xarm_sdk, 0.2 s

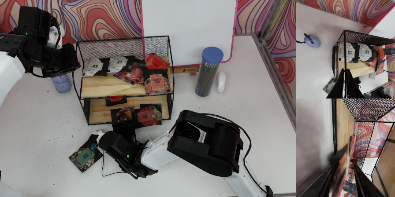R 318 61 33, 94 10 -33, 33 6 94, 44. L 394 182 241, 51 -32 -80, 0 -93 37, 4. Camera -120 -1 790, 57 -3 -82, -6 -100 -1
right.set_servo_cartesian([317.7, 60.7, 32.7, 109.5, 1.1, 96.5])
right.set_gripper_position(402)
left.set_servo_cartesian([393.8, 181.9, 241.0, 155.0, -28.3, 12.4])
left.set_gripper_position(32)

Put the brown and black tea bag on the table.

right.set_servo_cartesian([317.1, 61.9, 32.7, 109.5, 1.0, 96.7])
right.set_gripper_position(413)
left.set_servo_cartesian([392.2, 182.5, 237.2, 155.7, -27.3, 11.8])
left.set_gripper_position(0)
